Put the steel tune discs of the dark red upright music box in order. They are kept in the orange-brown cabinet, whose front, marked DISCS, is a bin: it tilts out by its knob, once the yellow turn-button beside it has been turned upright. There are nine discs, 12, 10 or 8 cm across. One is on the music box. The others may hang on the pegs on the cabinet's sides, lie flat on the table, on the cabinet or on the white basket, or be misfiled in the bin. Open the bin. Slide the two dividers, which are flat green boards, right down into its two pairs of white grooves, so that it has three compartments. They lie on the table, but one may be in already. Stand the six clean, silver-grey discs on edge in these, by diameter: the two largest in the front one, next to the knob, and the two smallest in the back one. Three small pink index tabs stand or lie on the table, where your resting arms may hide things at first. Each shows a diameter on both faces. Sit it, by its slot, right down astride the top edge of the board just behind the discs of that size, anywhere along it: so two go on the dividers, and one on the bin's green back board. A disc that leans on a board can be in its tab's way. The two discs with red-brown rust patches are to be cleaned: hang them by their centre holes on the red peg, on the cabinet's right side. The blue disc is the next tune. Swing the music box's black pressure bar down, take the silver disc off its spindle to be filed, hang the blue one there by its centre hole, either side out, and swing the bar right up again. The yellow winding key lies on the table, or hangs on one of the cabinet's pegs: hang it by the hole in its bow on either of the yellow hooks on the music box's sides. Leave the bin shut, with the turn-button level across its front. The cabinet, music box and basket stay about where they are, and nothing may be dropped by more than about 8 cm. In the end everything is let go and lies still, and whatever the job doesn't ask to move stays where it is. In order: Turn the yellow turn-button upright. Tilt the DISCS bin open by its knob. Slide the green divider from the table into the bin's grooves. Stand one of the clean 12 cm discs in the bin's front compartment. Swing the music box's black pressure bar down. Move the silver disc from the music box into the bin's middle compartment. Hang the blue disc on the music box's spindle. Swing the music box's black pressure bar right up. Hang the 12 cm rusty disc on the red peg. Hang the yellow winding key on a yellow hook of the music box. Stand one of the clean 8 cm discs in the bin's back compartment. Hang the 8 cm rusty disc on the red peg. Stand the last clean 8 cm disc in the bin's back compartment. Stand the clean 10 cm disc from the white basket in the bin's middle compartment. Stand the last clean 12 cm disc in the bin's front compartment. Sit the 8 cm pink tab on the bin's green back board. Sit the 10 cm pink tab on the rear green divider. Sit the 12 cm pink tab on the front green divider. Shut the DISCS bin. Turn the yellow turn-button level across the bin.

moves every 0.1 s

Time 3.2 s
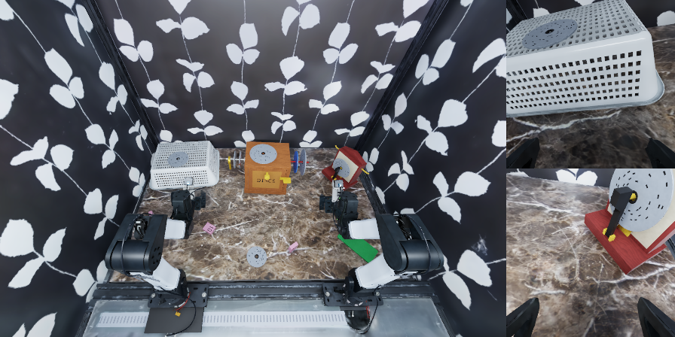C550 R595699378511550586599486495095 L432695379483540590598519510095

L510498498503496490460
L521496497505491480460
L544492495508491471460
L559487495511490465474
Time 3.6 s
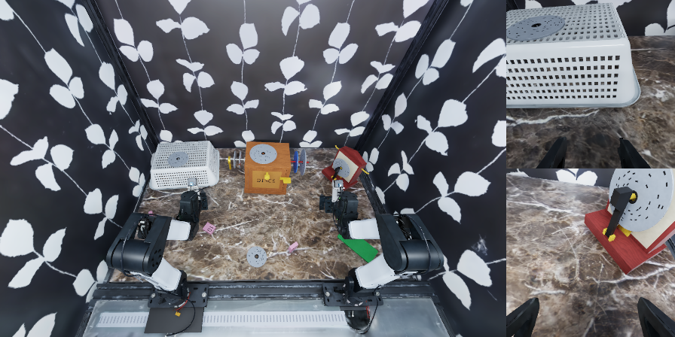C550 R595699378511550586599486495095 L443695379488540591599502512041

L566484493512490461483
L565482494513488459500
L563481496513487458500
L564480499513487457500
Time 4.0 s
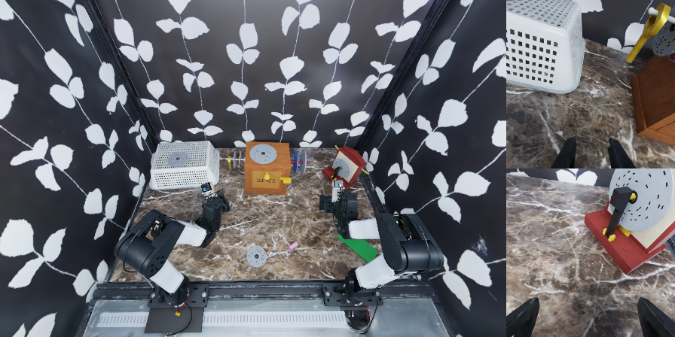C550 R595699378511550586599486495095 L468693375499535594593466514031

L565478501513487457500
L566476501513487456500
L566477500513487456500
L566479499512488456500
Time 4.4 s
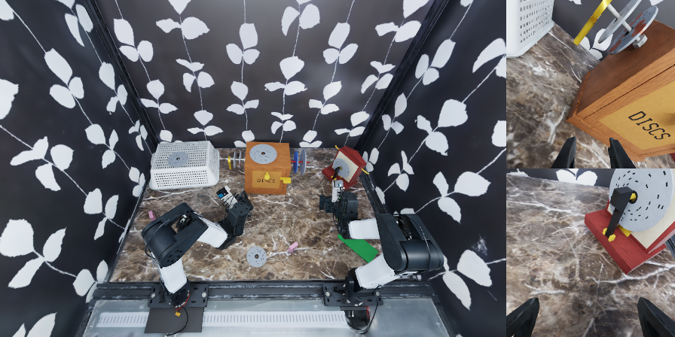C550 R595699378511550586599486495095 L493689373506525597572432514031

L565480498511488457500
L565481498511488457500
L566482497510489458500
L567484496510490459500
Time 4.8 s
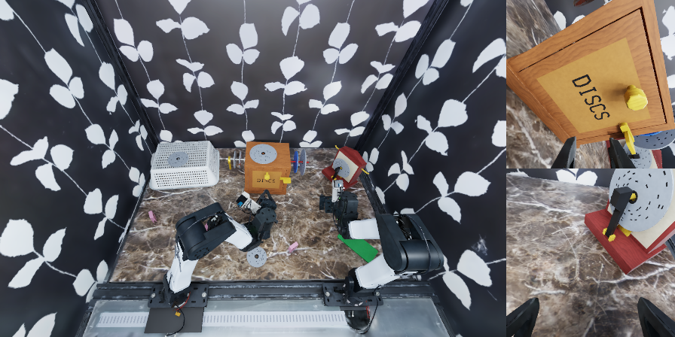C550 R595699378511550586599486495095 L518685372508513599539408509031

L561487496508492464500
L555489496507493467500
L541492497505494475500
L531495498504495481500
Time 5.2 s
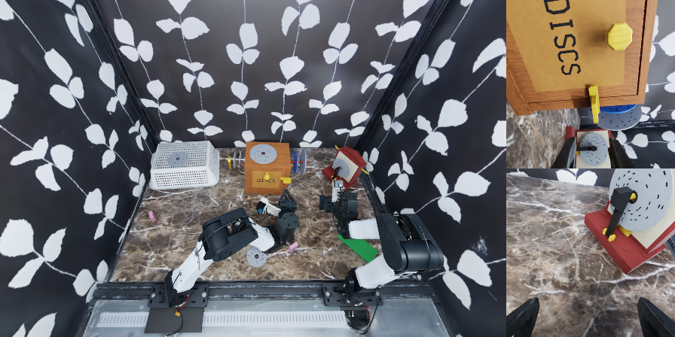C550 R595699378511550586599486495095 L537682370507503600509400503031

L516498499502496489500
L506500500501497494500
L501501501501497497500
L501502501
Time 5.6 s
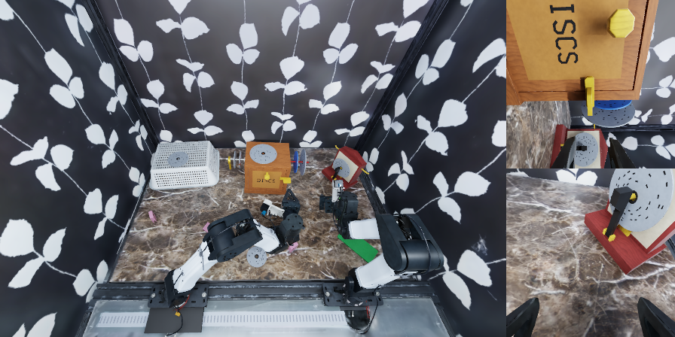C550 R595699378511550586599486495095 L539681370504501600502400501031

L502503501
L503503501
L502502500
hold
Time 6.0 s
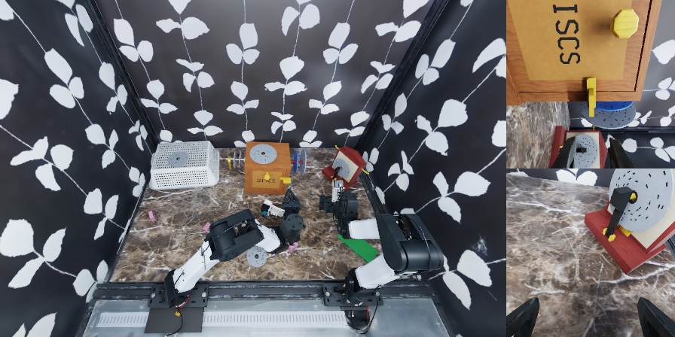C550 R595699378511550586599486495095 L539681370503501600501400501031

hold
hold
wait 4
L502501507500502501500
L503501514
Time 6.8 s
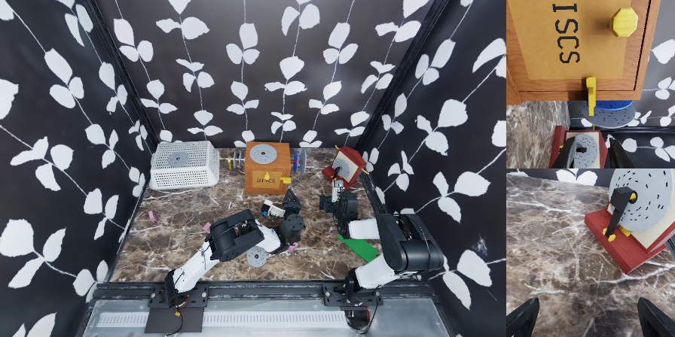C550 R595699378511550586599486495095 L540681370503501600501400501031

L501501526
L499501534
L496502537
L497503533500501502500
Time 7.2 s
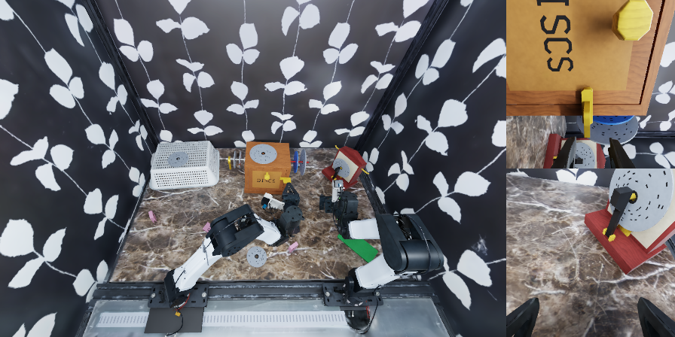C550 R595699378511550586599486495095 L539680379502500600499400500031

L500503524
L502503518
L501503512
L500502508
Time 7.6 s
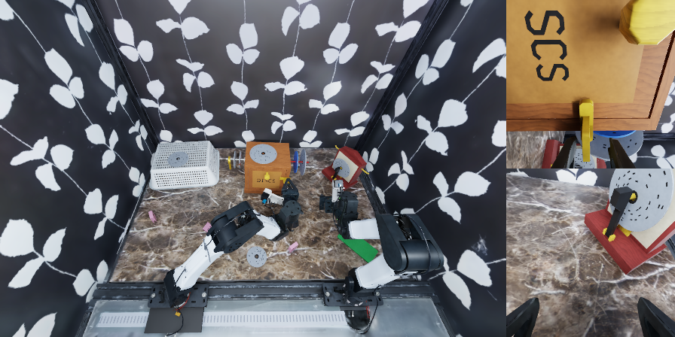C550 R595699378511550586599486495095 L540680384503499600499400499031

L499503506
L499504505
L499503505
L499503505
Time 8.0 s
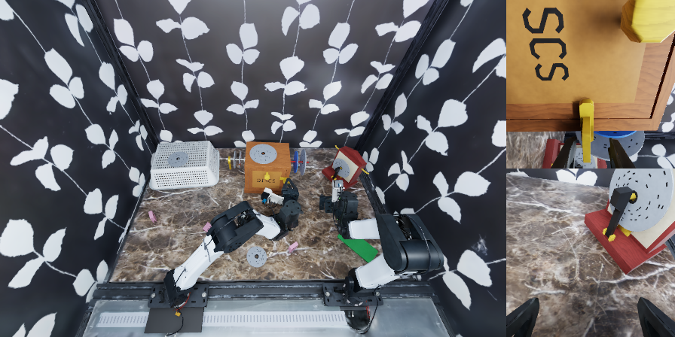C550 R595699378511550586599486495095 L540681384504500600500400500031

L498503504
L499502503
hold
hold
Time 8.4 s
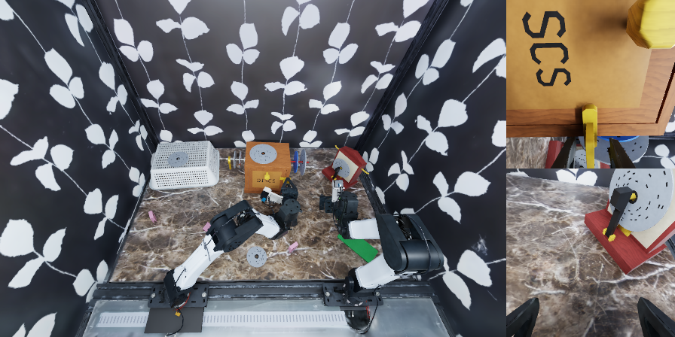C550 R595699378511550586599486495095 L540681385505500600501400500031

hold
L500499500500499500476
L500499500500499499476
L500499500500499499489
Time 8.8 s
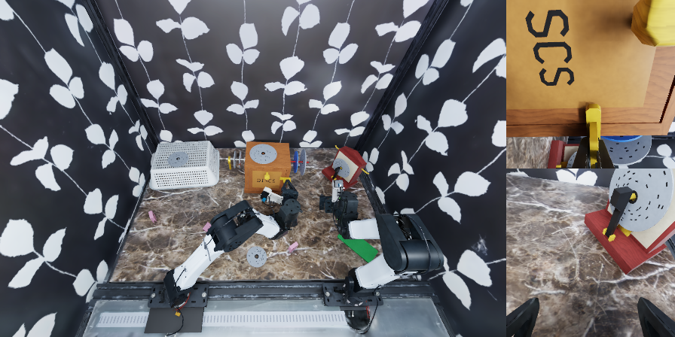C550 R595699378511550586599486495095 L540682385505501600502400501007

L499497500
L499497499
L500497499
L500497499501499502500
L500497500501499505500
L501497500502499518500
L501497500502499530500
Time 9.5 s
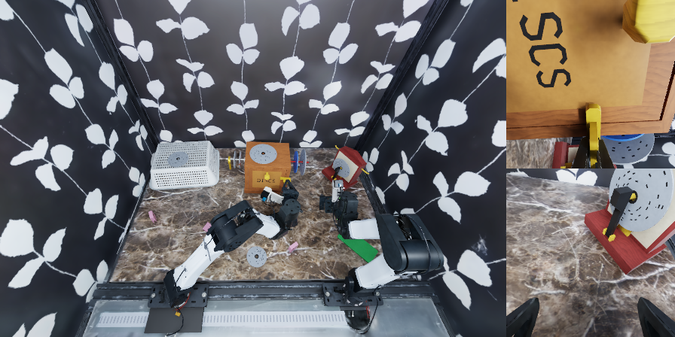C550 R595699378511550586599486495095 L540682385504501600511401500007

L501497500503499545500
L501497500504499555500
L501497499504499562500
L501497499504499566500
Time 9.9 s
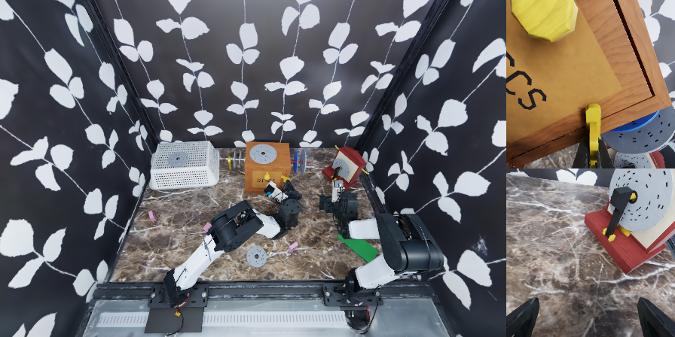C550 R595699378511550586599486495095 L540682385503500600557418498007

L501497500504499566500
L501497500504498566500
L500496500504499561500
L500496500504499556500
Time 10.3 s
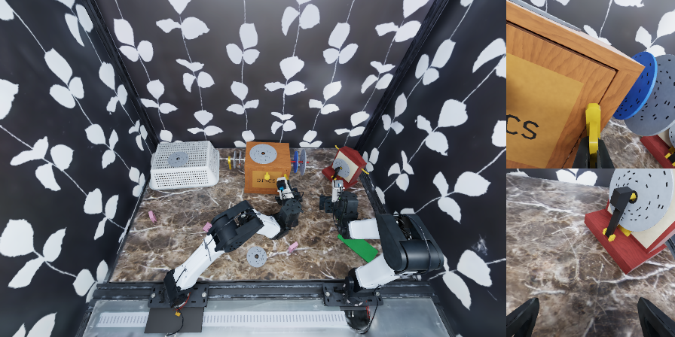C550 R595699378511550586599486495095 L540682385503499600594465497007

L501496500503499545500
L501496499503500536500
L501496499502500525500
L501496499502500517500
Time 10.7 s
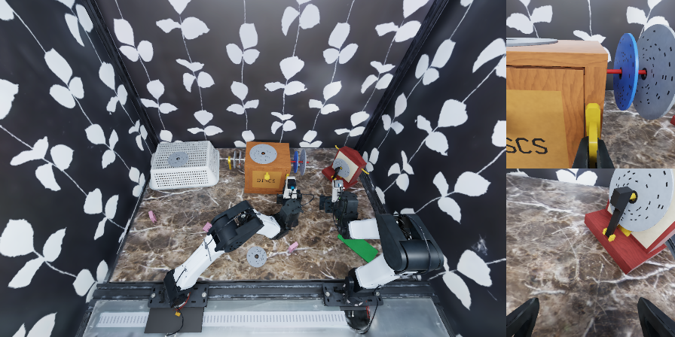C550 R595699378511550586599486495095 L540682385503499600600499497007

L501496500502500510500
L501496500501500506500
L501496499501500505500
L501496499501500504500
L501496499501500505500
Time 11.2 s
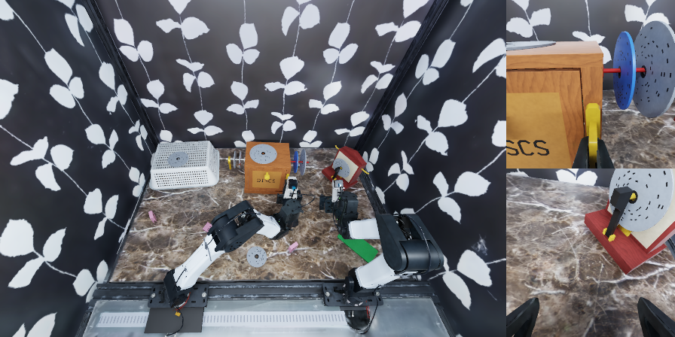C550 R595699378511550586599486495095 L540682385503499600600502497007

L500496500501500504500
L500496500501500504500
L500497500501500503500
L501497500
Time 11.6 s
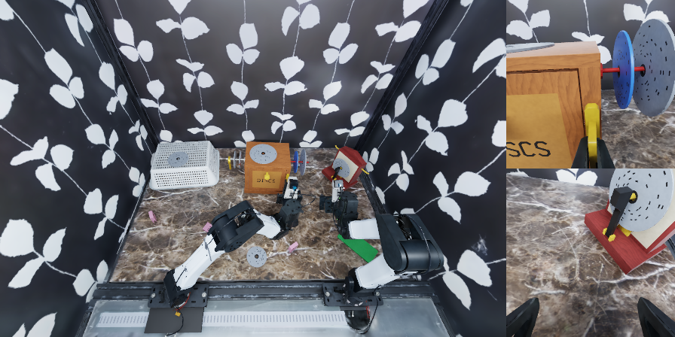C550 R595699378511550586599486495095 L540682385503499600600505497007

L500497500
L500497500
L500497500
L500497500
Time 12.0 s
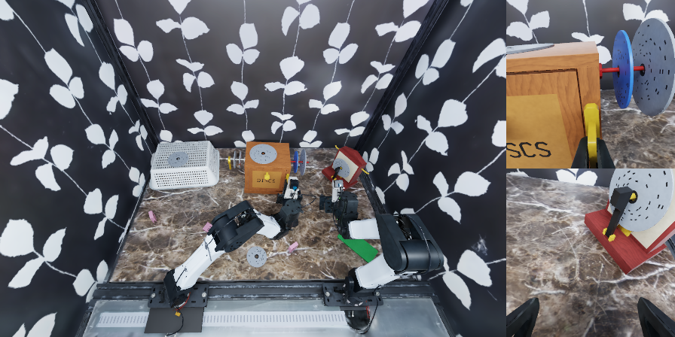C550 R595699378511550586599486495095 L540682385503498600600506497008

L500497500501500500523
L500497500501500499523
L500498500500501496514
L499503499499501494500
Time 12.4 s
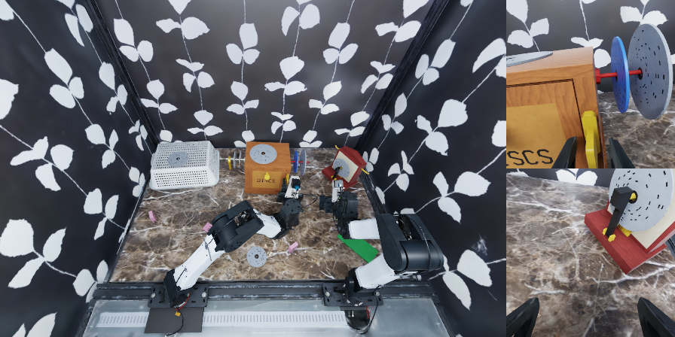C550 R595699378511550586599486495095 L541680386503497600599511498030

L499504499499501494500
L500504499499501495500
L499503499499500495500
L498503499499500496500
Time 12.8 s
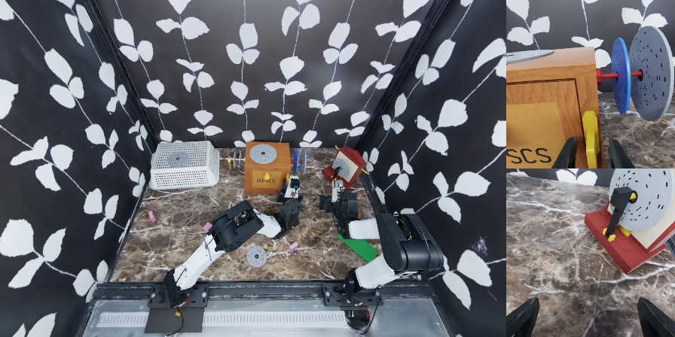C550 R595699378511550586599486495095 L541680386503497600600507497030

L497503493
L496504487
L496507477497499502500
L499506468495500502500
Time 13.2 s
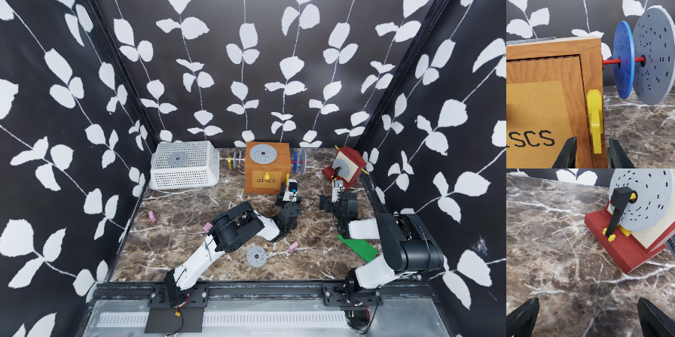C550 R595699378511550586599486495095 L539685382504500600600508496030

L496496470492500501500
L490488477489499501500
L482483487486497501500
L478484492484497503500
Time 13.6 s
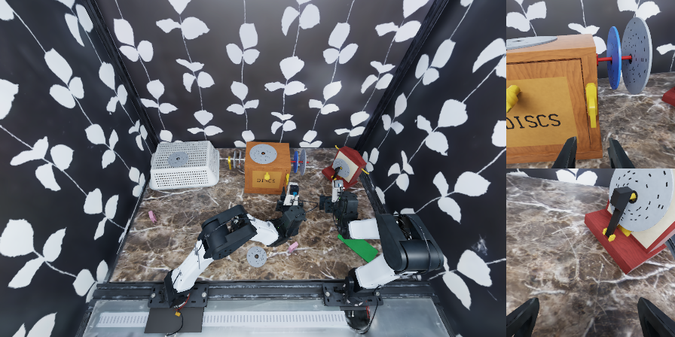C550 R595699378511550586599486495095 L539679374506509599600505493030

L475491492481497505500
L473498491478498507500
L471500491475498508500
L472497491473499508500
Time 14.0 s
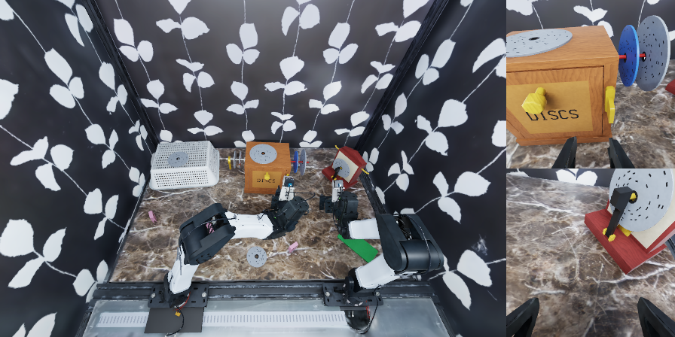C550 R595699378511550586599486495095 L533675372505528596600505493030

L472491491471499507500
L470489490469499507500
L467490489465499507500
L465492487462499508500
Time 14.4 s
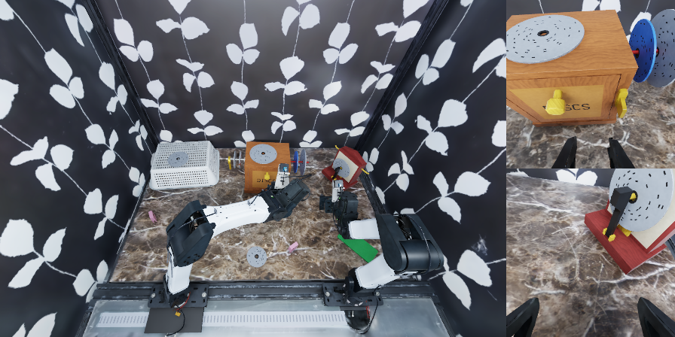C550 R595699378511550586599486495095 L528668372505552585600503493030

L465493488459499508500
L465494488457499509500
L471502494460499509500
L475514497461500510500
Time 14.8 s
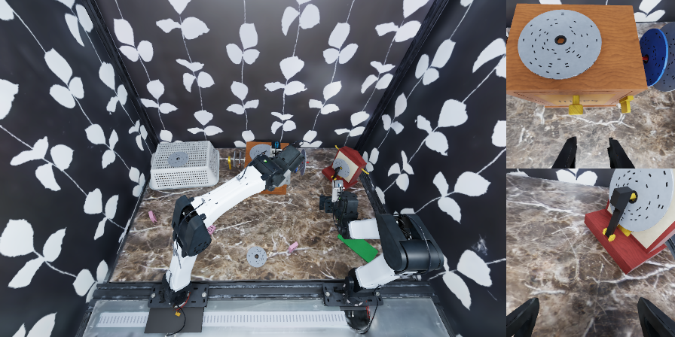C550 R595699378511550586599486495095 L523656376507575565600496495030

L480522495469501510500
L484520494476501508500
L485518488483501508500
L489513489489501507500
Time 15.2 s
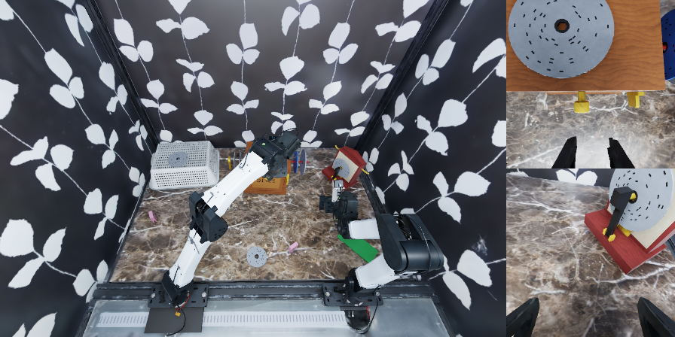C550 R595699378511550586599486495095 L521658378505587550600496495030

L490512489492501507500
L491511493495501506500
L493510497496500505500
L494510498497500505500
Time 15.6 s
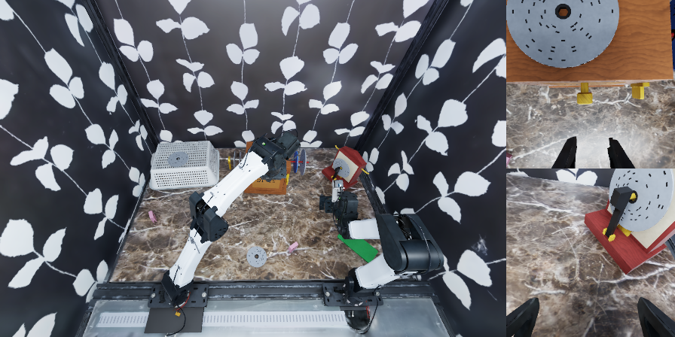C550 R595699378511550586599486495095 L519659376504589546600498495030

L495508499498500505500
L496506500499500503500
L497502501
L498499502
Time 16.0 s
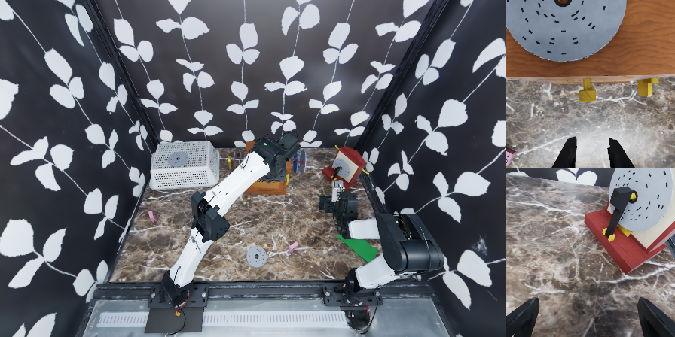C550 R595699378511550586599486495095 L519662375502590544600501495030

L498499502
L498498502
L498498501
L499498501
hold
L500496501
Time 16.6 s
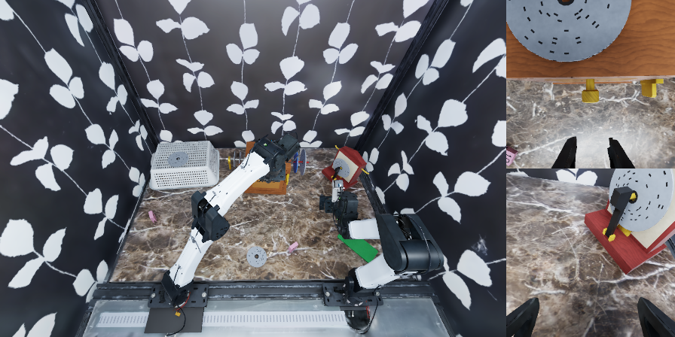C550 R595699378511550586599486495095 L518662375500590544600502495030

L501496501
L501496500
L500496500
L500496500
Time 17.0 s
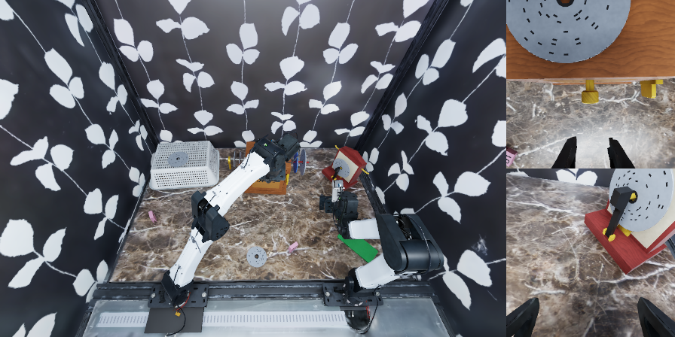C550 R595699378511550586599486495095 L518662375500590544600502495030

L502501507501501498512
L503505514502501497512
L500515521502501498507
L497525524500500499500
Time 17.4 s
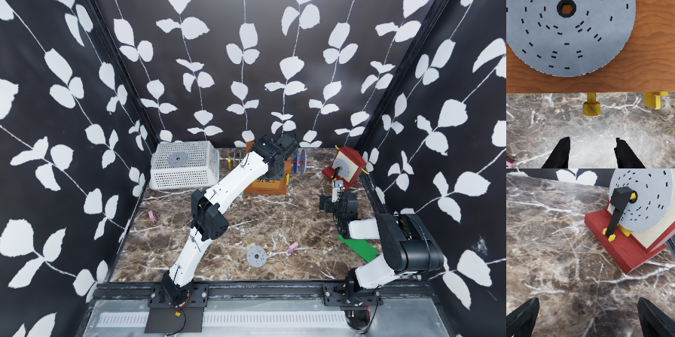C550 R595699378511550586599486495095 L517665380500589545600502495041

L498527520
L502524517
L505521510499502498500
L507514506499502497500
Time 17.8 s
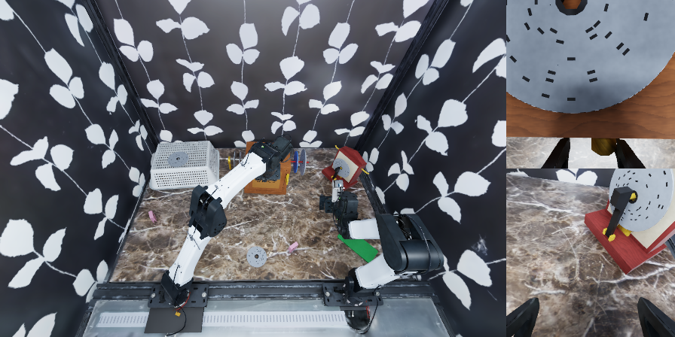C550 R595699378511550586599486495095 L516673385499589545600503496041

L506508503
L504508501
L504507499
L504507498
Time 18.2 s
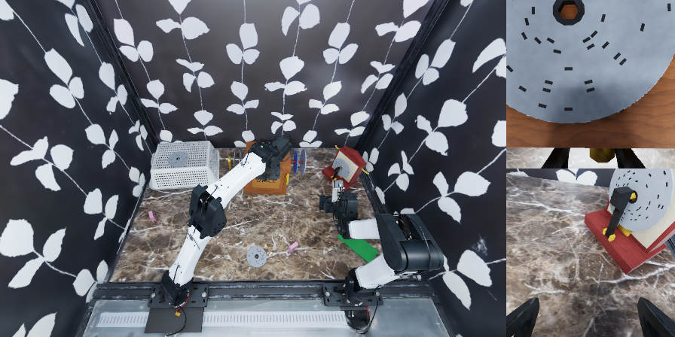C550 R595699378511550586599486495095 L516673386500589546600502496041

L504508498
L503508497
L503508498
L502506498
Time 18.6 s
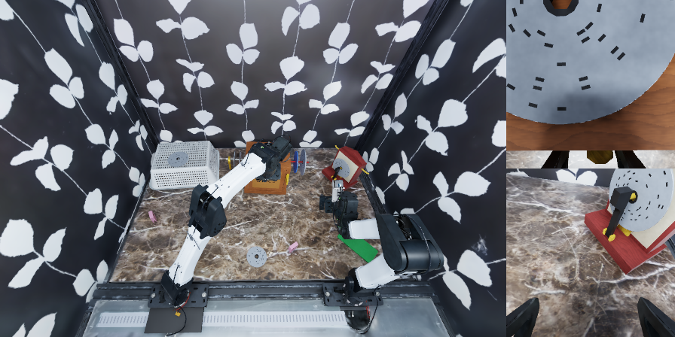C550 R595699378511550586599486495095 L517674385501589545600501495041

L501503499
L501503500
L500503500
L500502500
L500502500
L500502500
L500502500
L500502500
L500502500
L500502500
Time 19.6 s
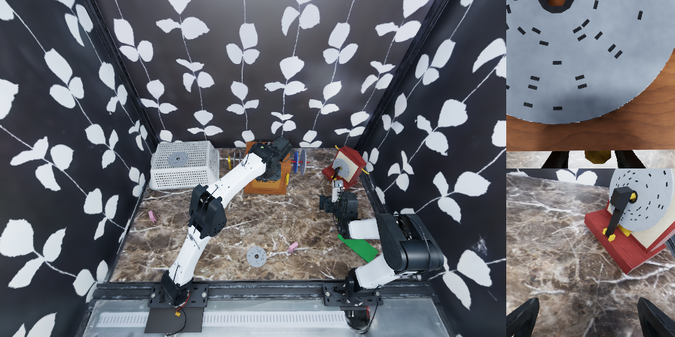C550 R595699378511550586599486495095 L517675385502590544600501495041

hold
hold
hold
hold
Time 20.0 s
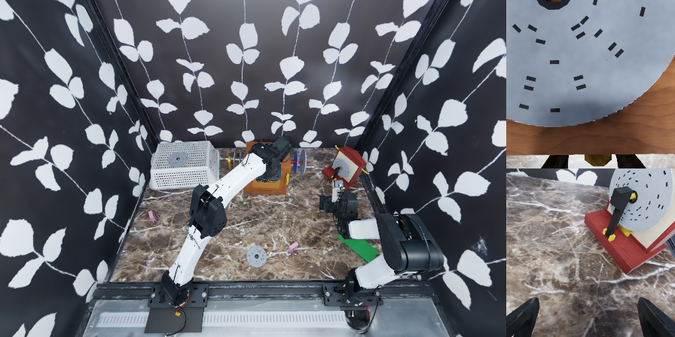C550 R595699378511550586599486495095 L517675385502590544600501495041

L499499500501500501472
L499500500501500501472
L499499500501500501484
L496500500501499502492
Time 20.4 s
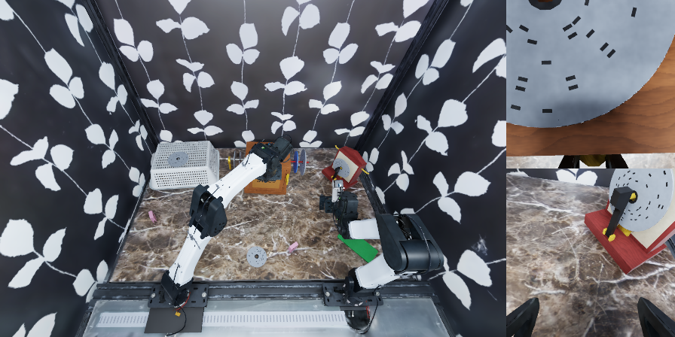C550 R595699378511550586599486495095 L518675385503590544600500494022

L496499500501499502492
L496499500501499502492
L499496507504498500490
L502493513507498499490
L503491509514497498490
L503490506521496497490
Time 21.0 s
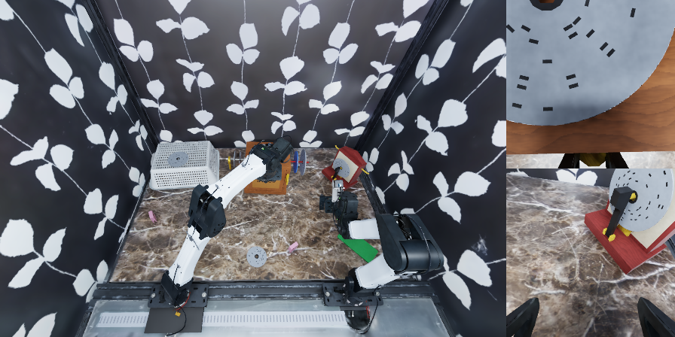C550 R595699378511550586599486495095 L518675385503588548600500494022

L501492496528496496490
L500494488531495496490
L500496483533495495490
L499498481534495495490
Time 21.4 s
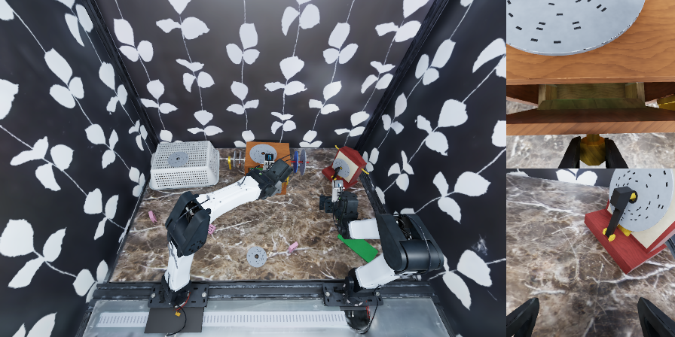C550 R595699378511550586599486495095 L517676378504571571600500494022

L500499481535495494490
L500500482535495493490
L499503483534495493490
L499506483533496493490
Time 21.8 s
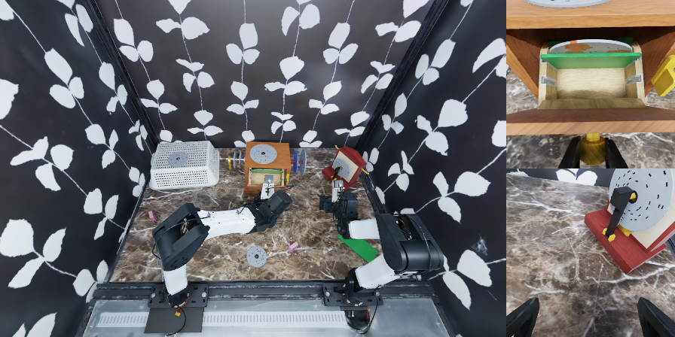C550 R595699378511550586599486495095 L517682368505545589600500494022

L498509484530496494490
L498513485527497495490
L498510490523497495490
L498507492520497495490
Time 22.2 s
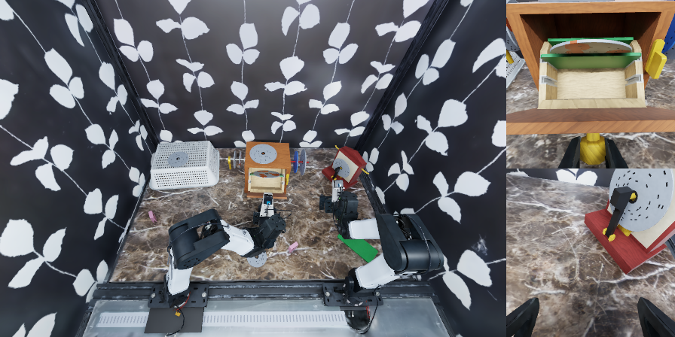C550 R595699378511550586599486495095 L517688362505520598600501495022

L497510495517498496490
L497513495515498497490
L497515497512499499490
L497517499508499500490
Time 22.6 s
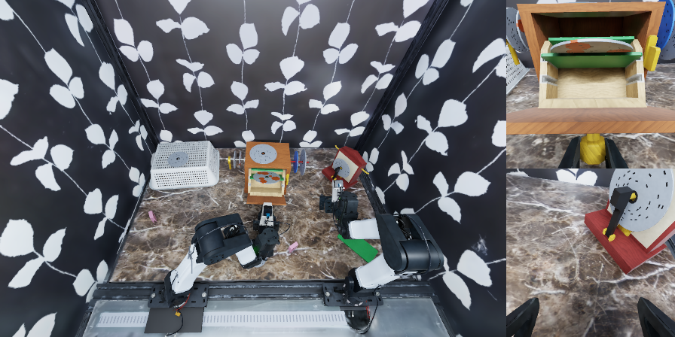C550 R595699378511550586599486495095 L517692359505505600600501495022

L497512501505500500490
L497509503
L497509503
L497510503
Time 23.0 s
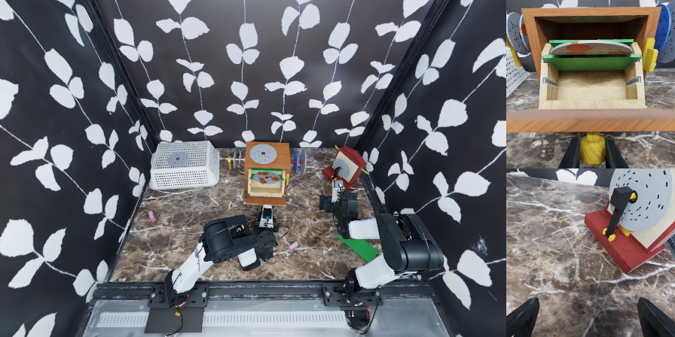C550 R595699378511550586599486495095 L517693359505501600600500495022

L498510503
L498510503
L498509503
L498510503
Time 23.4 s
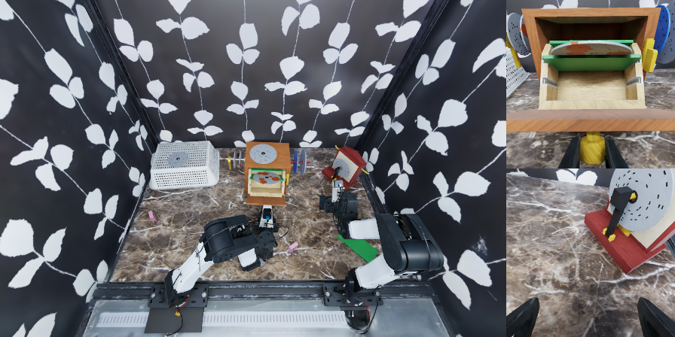C550 R595699378511550586599486495095 L517692359505501600600500495022

L498510503
L498509503
L498509503
L498510503
L498509503
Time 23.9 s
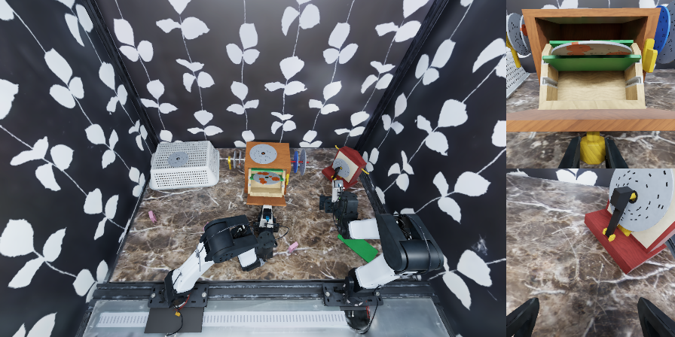C550 R595699378511550586599486495095 L517692359505501600600500495022

R498511485489493498500 L498509503498499501520
R497523469477487496500 L498509502498499501520
R502519455471482495500 L498509502497499502515
R506511447468479494500 L504498498
